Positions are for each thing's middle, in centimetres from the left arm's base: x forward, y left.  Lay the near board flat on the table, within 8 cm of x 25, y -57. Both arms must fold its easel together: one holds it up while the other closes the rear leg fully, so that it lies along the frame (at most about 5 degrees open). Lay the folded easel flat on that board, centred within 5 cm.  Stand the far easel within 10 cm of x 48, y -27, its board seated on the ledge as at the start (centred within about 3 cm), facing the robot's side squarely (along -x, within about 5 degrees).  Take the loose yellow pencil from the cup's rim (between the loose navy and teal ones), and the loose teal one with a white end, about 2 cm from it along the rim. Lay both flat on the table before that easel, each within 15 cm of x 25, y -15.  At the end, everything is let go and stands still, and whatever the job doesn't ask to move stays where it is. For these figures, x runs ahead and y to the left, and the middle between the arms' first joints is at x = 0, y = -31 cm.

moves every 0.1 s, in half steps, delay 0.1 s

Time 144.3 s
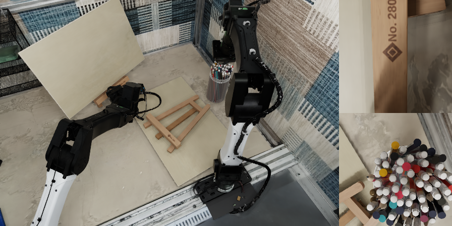C554 R548657423500595532600499502012 L437702422448537577528593475053

L487490513
L487490513
L485492517
L487494518
L491496518
L493498519504504500500
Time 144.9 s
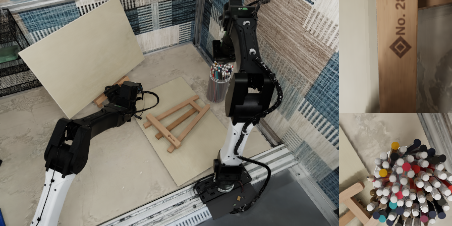C554 R548657423500595532600499502012 L434702423447536577527593475053

L495500520504504500500
L499502518
L500502516
L503504514
L503504514
